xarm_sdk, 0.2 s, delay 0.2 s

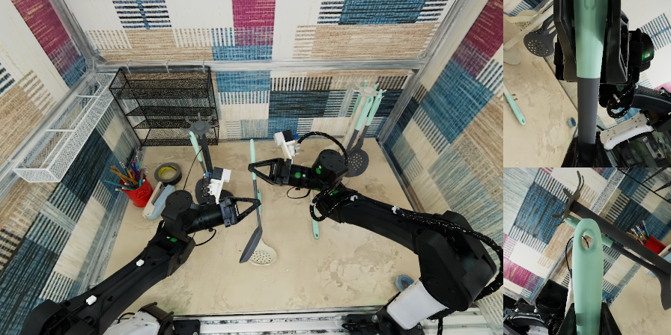R 334 45 320, 18 98 12, 53 0 -85, 18. L 256 46 272, 27 -96 0, -52 -15 84, 13. Camera -47 57 795, 63 -1 -78, -3 -100 -1
right.set_servo_cartesian([333.8, 44.9, 320.4, -82.2, -31.2, -14.2])
right.set_gripper_position(170)
left.set_servo_cartesian([255.9, 46.5, 271.6, 89.9, -32.9, 16.0])
left.set_gripper_position(123)

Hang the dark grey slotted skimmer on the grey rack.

right.set_servo_cartesian([332.0, 43.2, 321.6, -82.1, -31.3, -14.1])
right.set_gripper_position(2)
left.set_servo_cartesian([255.9, 46.6, 271.9, 89.9, -32.8, 16.0])
left.set_gripper_position(299)
